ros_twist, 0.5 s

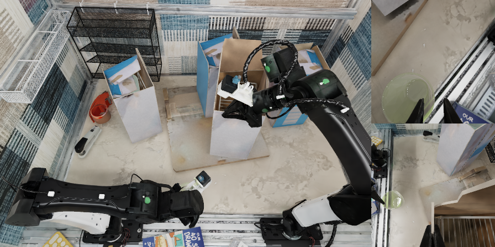R 241 -70 348, 16 73 -66, 98 -18 4, 2. L 65 25 131, 35 -47 -81, -77 -63 4, 25. Camera -138 40 861, 56 1 -83, -1 -100 -2

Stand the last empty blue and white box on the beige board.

right_twist: {linear: {x: 0.009, y: 0.071, z: -0.051}, angular: {x: 0.00, y: -0.01, z: 0.44}}
right_gripper: {position: 0.000}
left_twist: {linear: {x: -0.001, y: 0.000, z: -0.001}, angular: {x: 0.01, y: 0.01, z: 0.00}}
left_gripper: {position: 0.026}
